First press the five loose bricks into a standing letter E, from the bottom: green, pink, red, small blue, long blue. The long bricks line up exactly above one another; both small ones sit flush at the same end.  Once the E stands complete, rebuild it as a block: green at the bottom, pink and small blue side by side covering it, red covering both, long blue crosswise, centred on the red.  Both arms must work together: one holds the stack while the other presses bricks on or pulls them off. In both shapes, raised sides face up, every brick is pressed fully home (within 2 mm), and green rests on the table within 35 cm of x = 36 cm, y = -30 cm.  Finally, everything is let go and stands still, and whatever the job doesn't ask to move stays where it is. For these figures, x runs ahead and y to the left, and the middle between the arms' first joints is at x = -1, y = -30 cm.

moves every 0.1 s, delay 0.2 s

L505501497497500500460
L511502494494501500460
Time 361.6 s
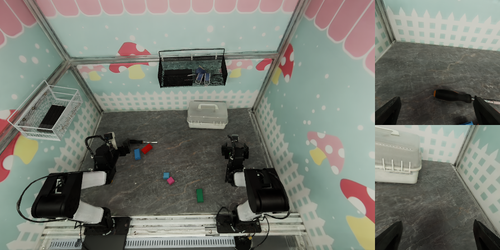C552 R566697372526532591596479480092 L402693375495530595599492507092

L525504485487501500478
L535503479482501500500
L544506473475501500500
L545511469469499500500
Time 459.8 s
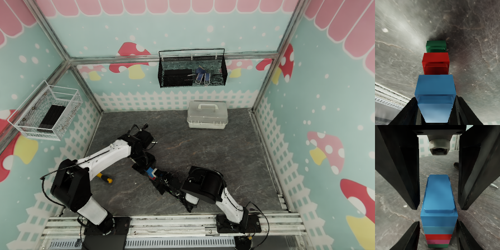C552 R451709330419521554556500583047 L450702332521597487556499583047

R499500499500499500470 L500500500500500500470
R499500499500499500470 L500500500500500500470
R499500499500499500470 L500500500500500500470
R499501500 L500496500
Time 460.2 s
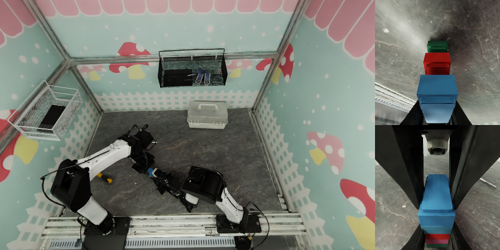C552 R452709331419521555557499582031 L450702332520597487557499582031

R499502500 L500493500
R499504499 L500487500
R499506500 L500482500
R500507500 L500478501
R500510500 L501477500
R501514500 L501477500
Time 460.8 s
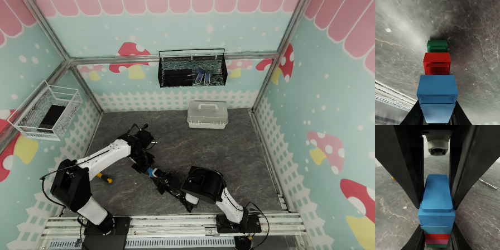C552 R451708331419519555556500583031 L449701332520597487557500582031

R502517500498500497490 L501481500
R502518500498500495490 L501481500
R502518499498500495490 L501480501
R502518499497500494490 L501479501
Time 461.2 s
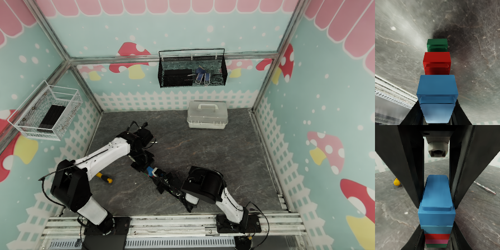C552 R451706331418515555556501583031 L449698332519597486557501582031

R503518500497500494490 L501480501
R503518499497500493490 L501481500
R503520499497500492490 L501483501502500498490
R503521499496500492490 L501484501502500498490
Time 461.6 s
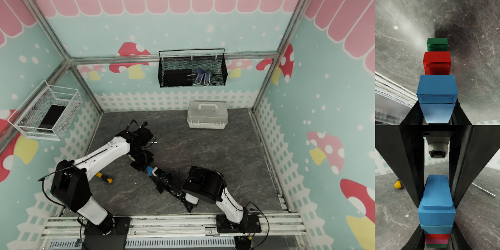C552 R450704331418513555556501583031 L449696332518597486557501582031

R503521499496500492490 L501485501502500498490
R503522499497500492490 L502485500502500498490
R503521499497500492490 L502485500502500498490
R504522499497500492490 L502487500502500498490
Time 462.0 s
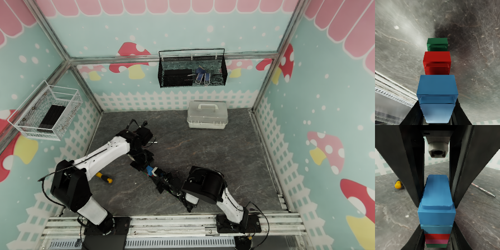C552 R450704331418513555556501583031 L449696332518597486557502582031

R504523499496500492490 L502489501502500498490
R503513500498500496490 L501494499
R500502501 L499501498
L499505498
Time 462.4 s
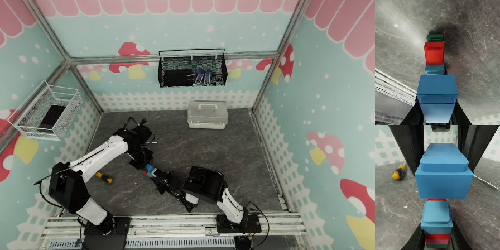C552 R451709330419521554556500583031 L450692332520597488557498582031

L500505499
L500505499
L500505499
L499505499
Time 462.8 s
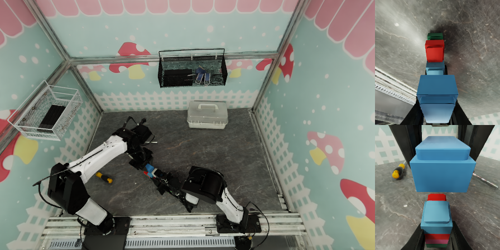C552 R451709330419521554556500583031 L449691332520597488557498582031

L499505499
L500504500
L501502501
L501502502
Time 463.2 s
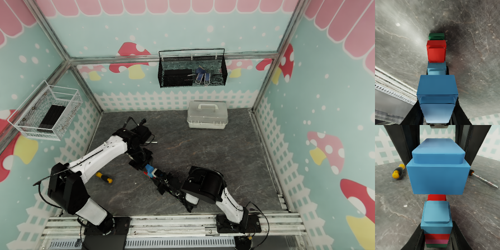C552 R451709330419521554556500583031 L449692332520597487557499582031

L501502502
hold
hold
hold
hold
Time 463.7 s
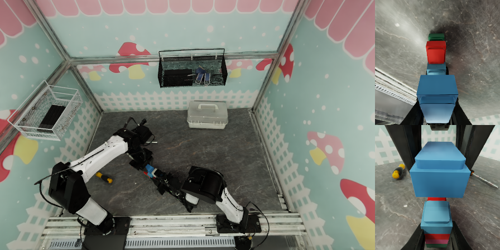C552 R451709330419521554556500583031 L449692332520597487557499582031

hold
R500499500500500501518 L501502506500498500490
R500499500500500501518 L502505512500495500490
R500499500500500500516 L505511528501489500490
R500497500 L508515543502483499490
R500496501 L510519558503478499490
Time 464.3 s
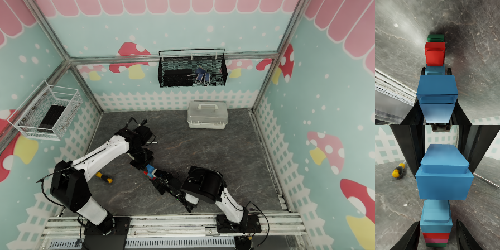C552 R451710330419522554555500583047 L450694333519597486556501583031

R500497501 L511523564503476499490
R499502500 L511531558503477499490
R499507499 L510538551503479499490
R499511499 L506539534503485499490
